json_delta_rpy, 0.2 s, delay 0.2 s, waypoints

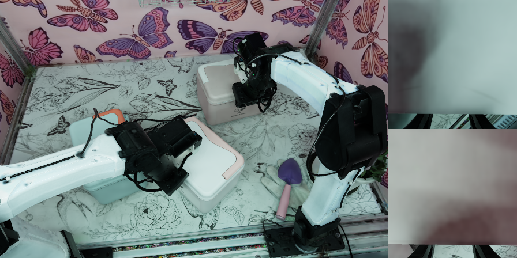R 390 -207 127, 28 6 -96, 19 -98 0, 43. L 160 30 132, 16 -21 -96, -78 -63 0, 43. Camera -128 5 782, 55 -6 -83, -10 -99 0

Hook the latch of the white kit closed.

{"right": {"position": {"x": -11.0, "y": -3.3, "z": -3.2}, "rotation": {"roll": 1.3, "pitch": -6.6, "yaw": 0.4}, "grip": 0.33}, "left": {"position": {"x": -3.7, "y": 7.4, "z": -2.1}, "rotation": {"roll": -6.2, "pitch": -4.6, "yaw": 1.2}, "grip": 0.33}}
